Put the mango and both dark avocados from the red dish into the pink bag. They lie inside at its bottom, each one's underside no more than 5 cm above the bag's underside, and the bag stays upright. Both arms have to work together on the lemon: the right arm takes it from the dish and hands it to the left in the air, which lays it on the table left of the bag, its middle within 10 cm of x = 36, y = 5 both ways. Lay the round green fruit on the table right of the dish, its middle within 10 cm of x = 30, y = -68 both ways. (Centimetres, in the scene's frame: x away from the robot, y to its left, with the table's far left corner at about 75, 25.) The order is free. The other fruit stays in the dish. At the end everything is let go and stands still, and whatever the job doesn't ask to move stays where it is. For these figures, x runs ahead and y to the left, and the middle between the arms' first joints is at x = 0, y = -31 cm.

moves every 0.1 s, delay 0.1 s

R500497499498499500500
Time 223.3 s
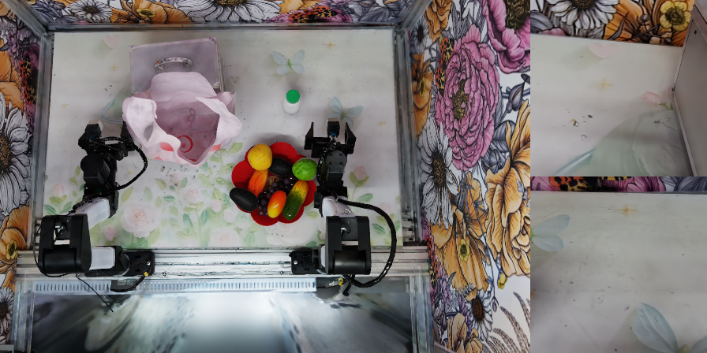C581 R546827342504533594600496497095 L388825341493526596600496508094

R500493497497498499500
R500483493492495498500
R499470492490492497500
R497466486485488496500
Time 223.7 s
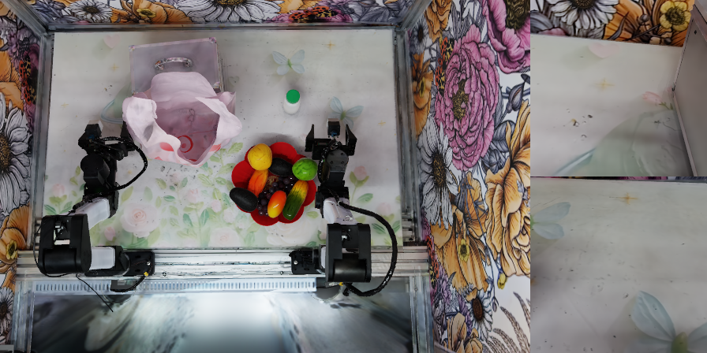C581 R547823340502538593600494500095 L388825341493526596600496508094

R494475477479485496500
R489495463472483495500
R484508453468483495500
R480515446467482495500
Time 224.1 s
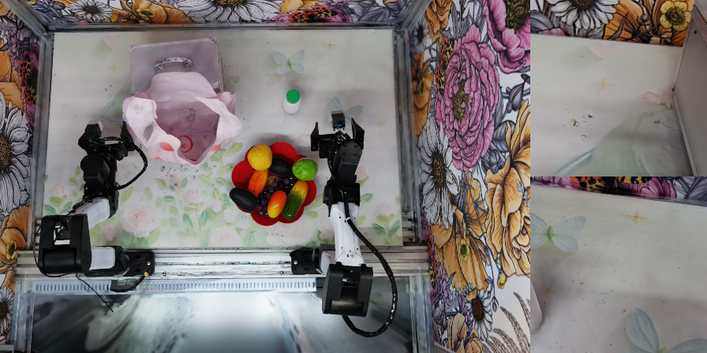C581 R546810335493550586599490513095 L388825341493526596600496508094

R480515443468482495500
R481512442470482496500
R481508441471482496500
R482505443474483496500
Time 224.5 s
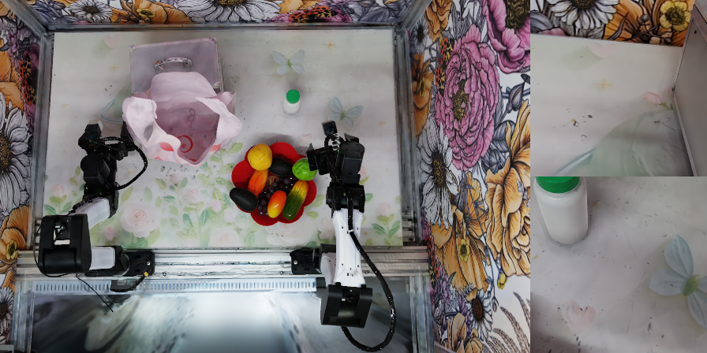C581 R542812322485572568595491531095 L388825341493526596600496508094

R483503448477485497500
R484503454480487497500
R488502466486490499500
R490500471488492499500
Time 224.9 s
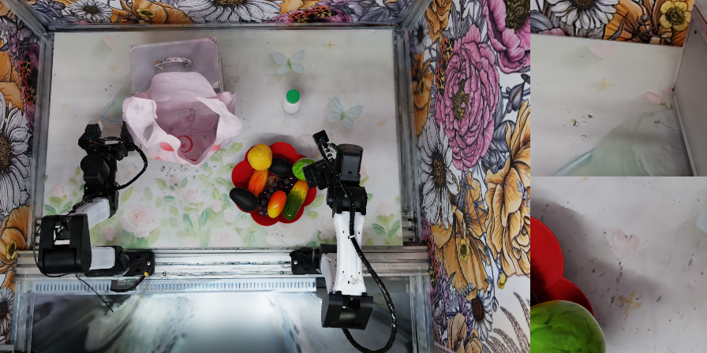C581 R539812310481584551590495543095 L388825341493526596600496508094

R492499475490493499500
R491496478492493499500
R492496480493494499500
R493497482493494500500
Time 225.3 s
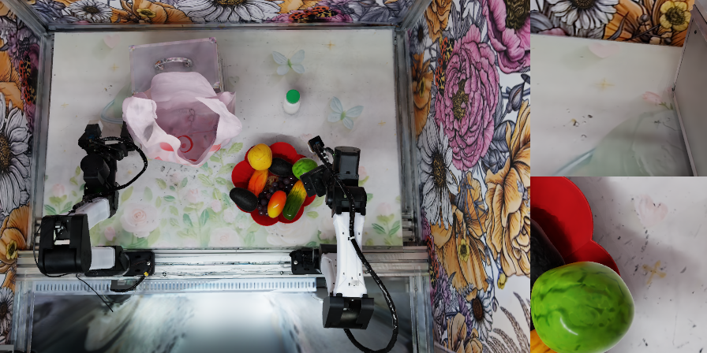C581 R538813306480588544588497547095 L388825341493526596600496508094

R495496485494495500500
R495496486495496500500
R494497485494496500500
R494498486494496500500
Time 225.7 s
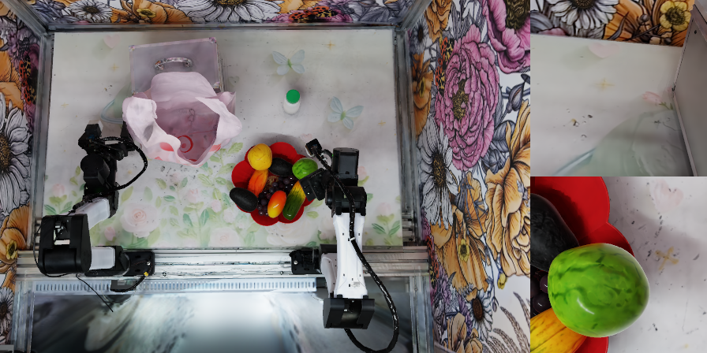C581 R537812302479590539586499550095 L388825341493526596600496508094

R495497489496496500500
R496497492497497500500
R497498493497498500500
R497497494
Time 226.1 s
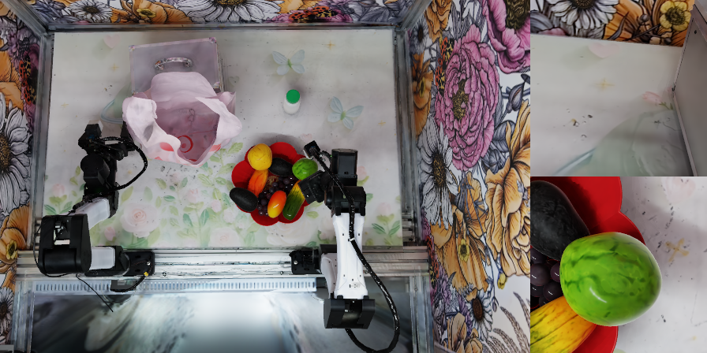C581 R536812301479591537586499552095 L388825341493526596600496508094

R497497495
R498498496
R499500497
R499501498
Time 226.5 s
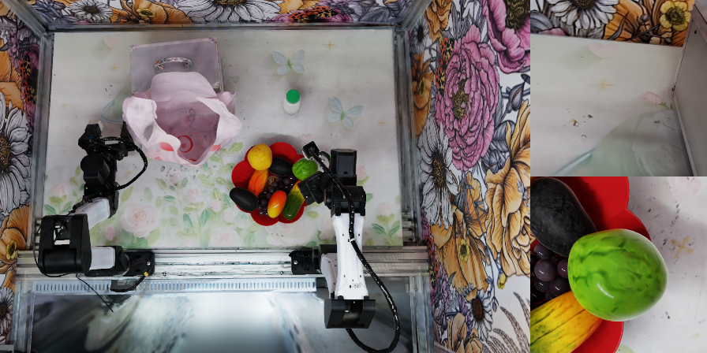C581 R536811300478591535585500553095 L388825341493526596600496508094

hold
hold
hold
hold
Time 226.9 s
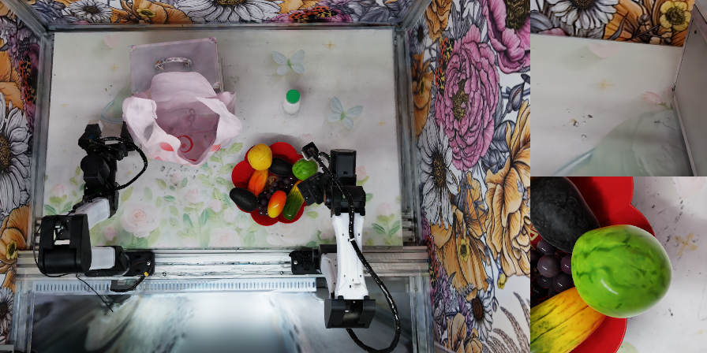C581 R535812299478591534585501553095 L388825341493526596600496508094

R498508504
R497517508
R494530513501500500500
R493541516
R494537517
R496531519504502500500
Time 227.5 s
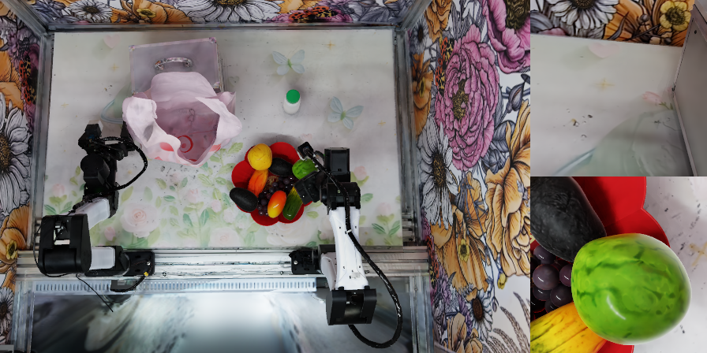C581 R532822301477592531583502556095 L388825341493526596600496508094

R497525519505503500500
R497524517504503500500
R497522514503503500500
R498518512503503500500
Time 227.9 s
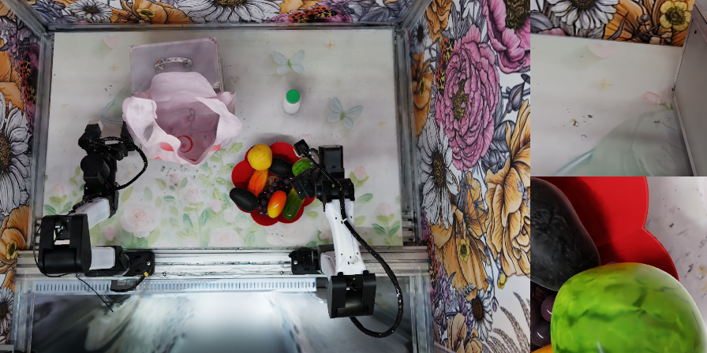C581 R531829306477592533583502555095 L388825341493526596600496508094

R499515509503503500500
R500513507502503500500
R500513506
R500514505
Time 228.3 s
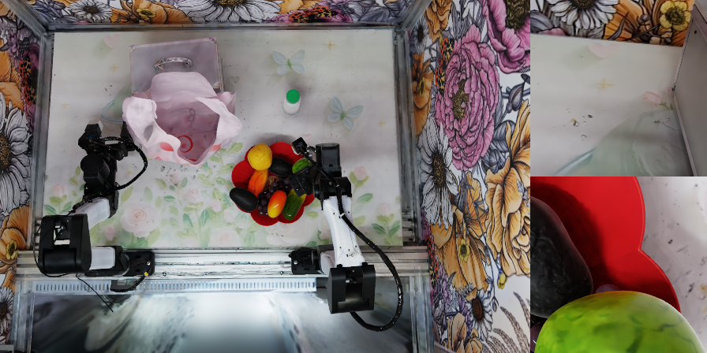C581 R530832308476591535584501555095 L388825341493526596600496508094

R500515504
R501514502
R502511501
R502508500
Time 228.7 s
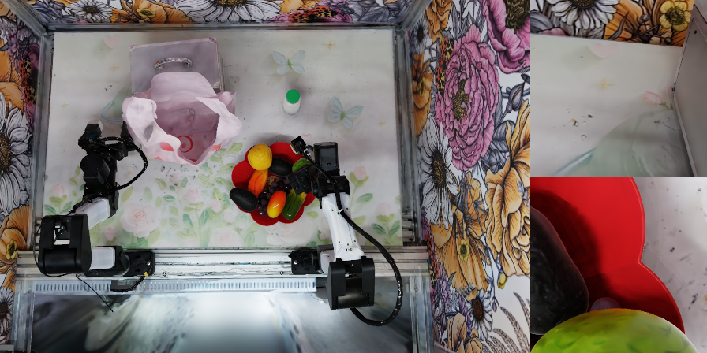C581 R529834309476591535584501555095 L388825341493526596600496508094

R502506500
R502507499
R502507498
R502506498
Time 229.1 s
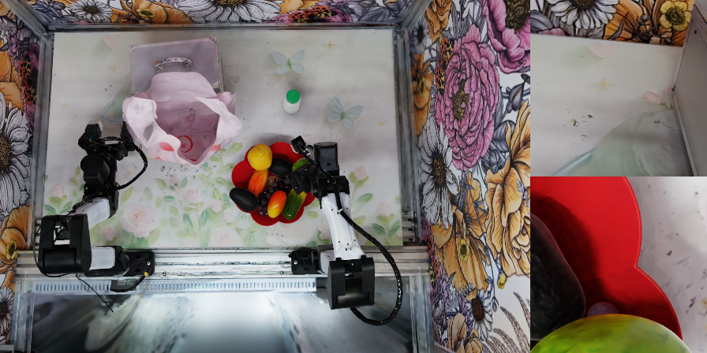C581 R529835310476590536584501554095 L388825341493526596600496508094

R502504499
hold
hold
hold
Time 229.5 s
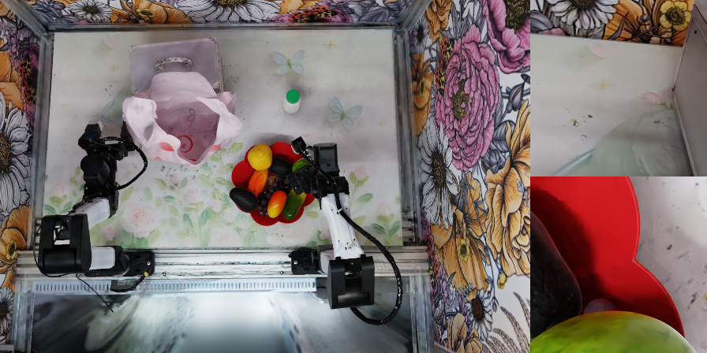C581 R530836309477591535585500553095 L388825341493526596600496508094

hold
R500500499500500500460
R500500499500500500460
R500500500500500500460
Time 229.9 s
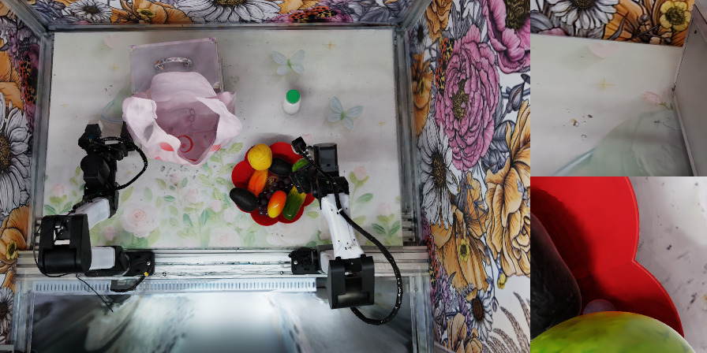C581 R530836309477591536585500553073 L388825341493526596600496508094

R500499500500500500460
R500499500500500500460
R500499500500500500460
hold
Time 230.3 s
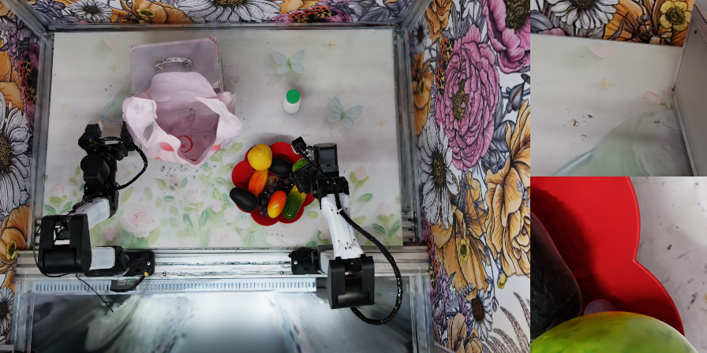C581 R530836309477591536585500553072 L388825341493526596600496508094

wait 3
R501494500
R502488500500501500490
R508477502500504500490
R514466505500506500490
R526464510501508500490
R535468511501509500490
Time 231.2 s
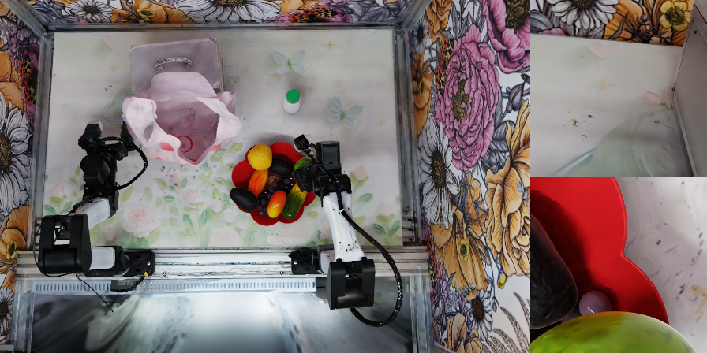C581 R533829311479591536587501549072 L388825341493526596600496508094

R531480506500507500490
R530490505499504500490
R531498508499502501490
R535500512500502501490
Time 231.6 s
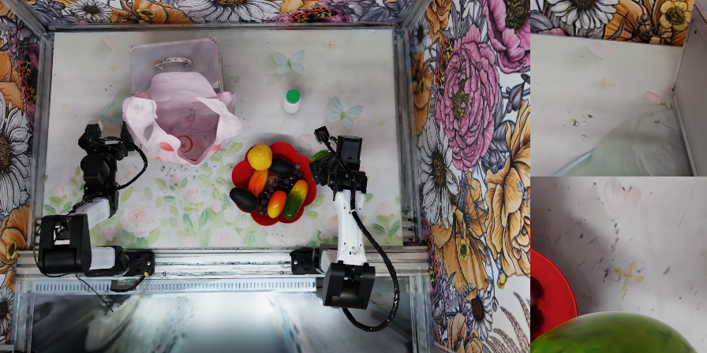C581 R544825313484591538592499539072 L388825341493526596600496508094

R534508514501501501490
R530514514502499501490
R522515514504498501490
R515518513505497501490
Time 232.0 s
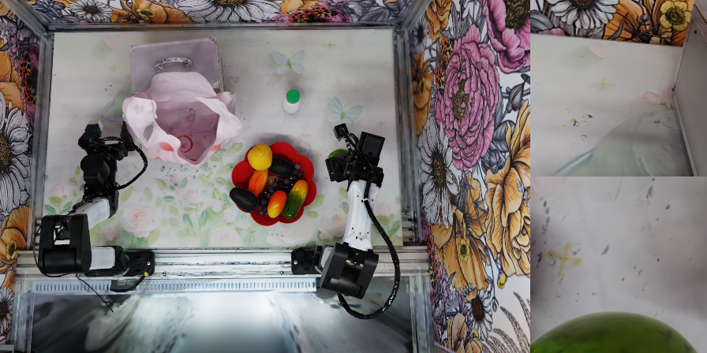C581 R556830315487593536595501533072 L388825341493526596600496508094

R508520511505496501490
R505523508503496501490
R504521508503497501490
R503513508504497501490
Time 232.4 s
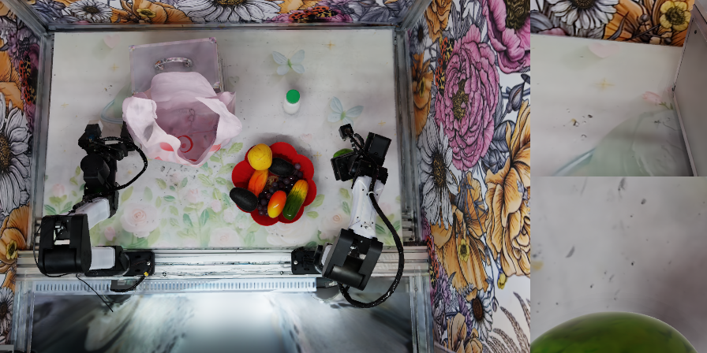C581 R560838317487592536594501533072 L388825341493526596600496508094

R502510507504497501490
R501508506503497501490
R500510504502498502490
R499511503502498502490
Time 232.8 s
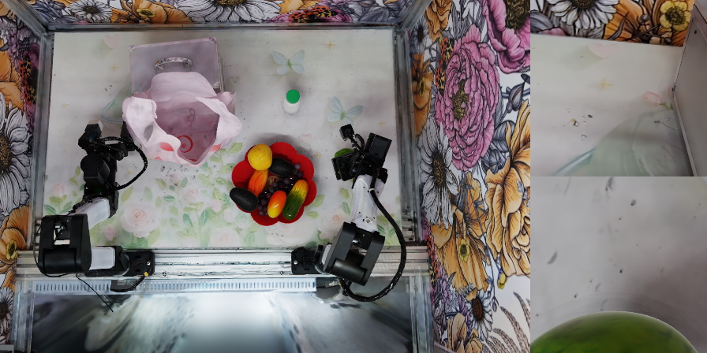C581 R561841318487592538594499533072 L388825341493526596600496508094

R499511502502498502490
R499508502502498502490
R499506503502498502490
R499506503502498502490
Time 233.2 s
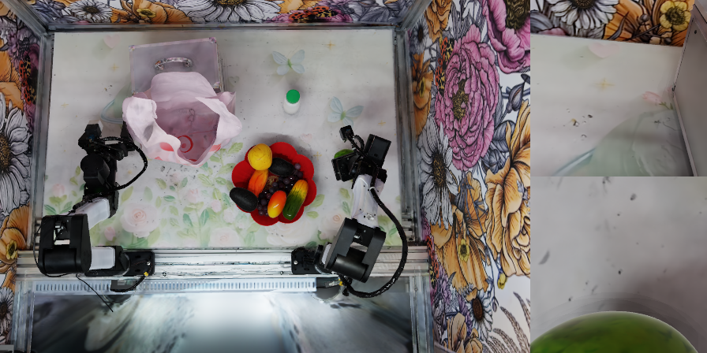C581 R562843318487592538594500533072 L388825341493526596600496508094

R498505502501498502490
R498504500501498502490
R497502500501498502490
R497502500501498502490
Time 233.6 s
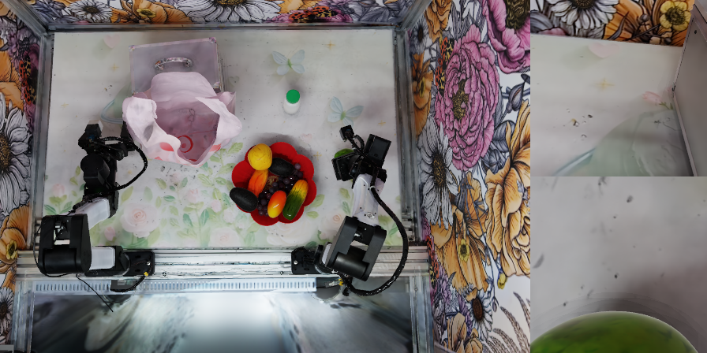C581 R562844319487591538594499533072 L388825341493526596600496508094

R497502500501498502524
R498501501501498502524
R498501500501498501521
hold
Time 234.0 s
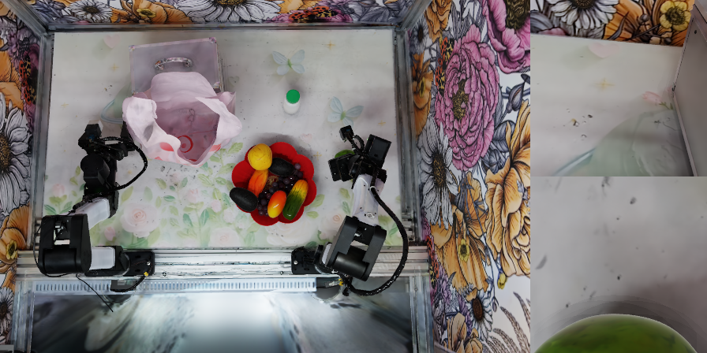C581 R561844319486591539594500534093 L388825341493526596600496508094

hold
hold
hold
hold
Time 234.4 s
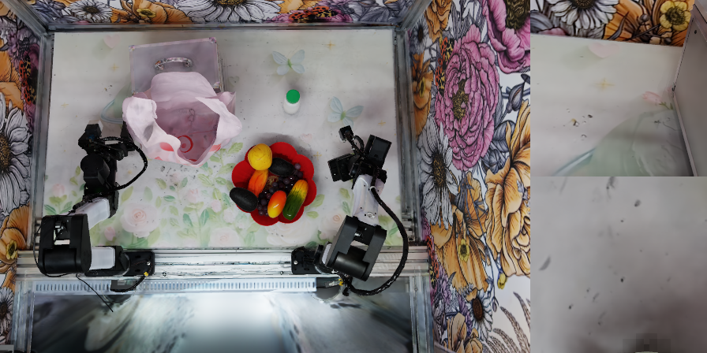C581 R561844319485591539594500535093 L388825341493526596600496508094

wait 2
R501495498
R501490497
R503474493
R504459490
R501442489
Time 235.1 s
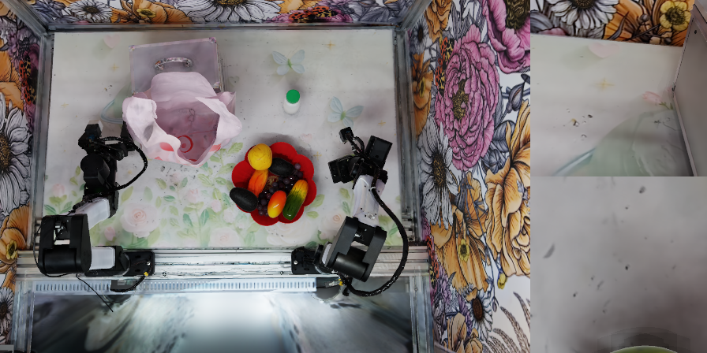C581 R562842316485592537594502534093 L388825341493526596600496508094

R496436488
R479446484
R465459482497500502500
R455474483496500502500
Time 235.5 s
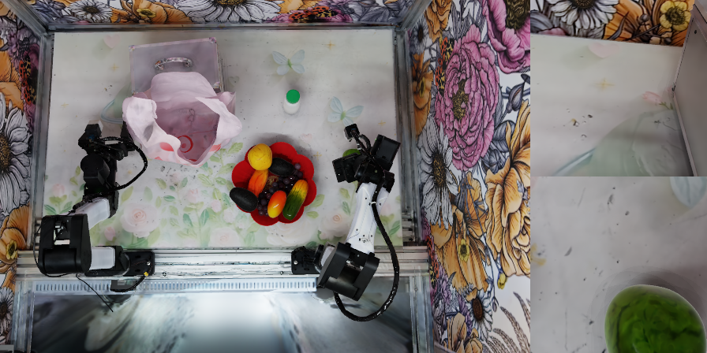C581 R560826315486590542594498535093 L388825341493526596600496508094

R454482487496502501500
R460485491497505499500
R463486493498507499500
R464486494500508498500
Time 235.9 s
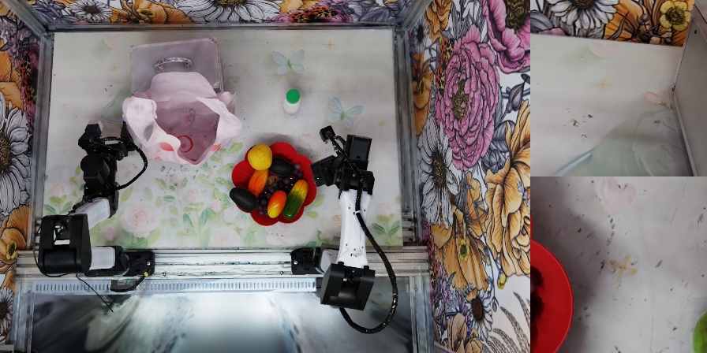C581 R541821312481591537591502541093 L388825341493526596600496508094

R465486496501508498500
R465485498502509498500
R466484499502509498500
R466482501503509499500
